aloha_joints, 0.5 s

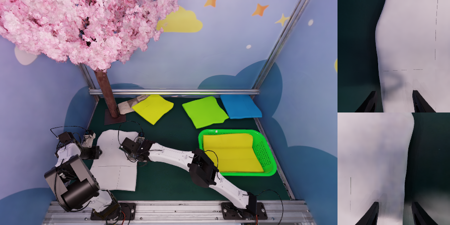R joints 68 144 131 -49 14 67, 265 228 43, 38 30 -87, 1 -95 -32, 51. L joints 40 86 50 -37 21 35, 269 449 59, 43 -11 -89, 0 -99 12, 52. Camera -120 54 879, 64 -1 -77, 0 -100 1
[0.696, 1.504, 0.871, -0.650, 0.367, 0.604, 0.57, 1.179, 2.515, 2.285, -0.856, 0.246, 1.177, 0.55]

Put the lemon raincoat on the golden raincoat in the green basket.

[0.301, 1.547, 1.061, -0.636, 0.158, -0.035, 0.57, 0.960, 2.234, 1.985, -0.750, 0.101, 0.952, 0.56]
